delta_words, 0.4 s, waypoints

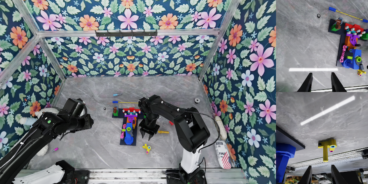R 37 802 307, -18 89 -41, 90 -3 -44, 33. L -262 675 337, 17 87 46, 97 -24 10, 33. Camera 883, -1 78 62, 100 1 0

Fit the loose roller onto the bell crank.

R right 5 down 3 near 14 tipnear 4 tipright 2 close 1 L left 29 down 5 away 15 tipaway 3 cw 10 tipright 6 open 1
